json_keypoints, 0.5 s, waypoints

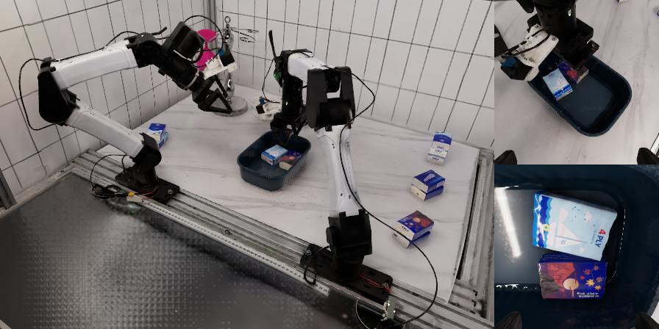R 325 2 97, 0 -2 -100, 100 -5 0, 80. L 176 135 247, 49 -58 -65, -76 -65 0, 88. Camera -589 -391 718, 69 41 -59, 52 -86 1
{"right": {"points": [324.6, 4.3, 217.3, 274.9, 4.7, 97.1, 375.0, -0.3, 97.5]}, "left": {"points": [117.2, 204.4, 325.5, 134.5, 100.1, 246.9, 217.2, 170.0, 247.1]}}

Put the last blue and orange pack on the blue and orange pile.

{"right": {"points": [320.3, -1.1, 145.2, 269.6, -0.4, 25.2, 370.7, -6.2, 25.2]}, "left": {"points": [117.2, 204.3, 325.5, 134.1, 99.9, 246.8, 217.5, 170.4, 246.9]}}
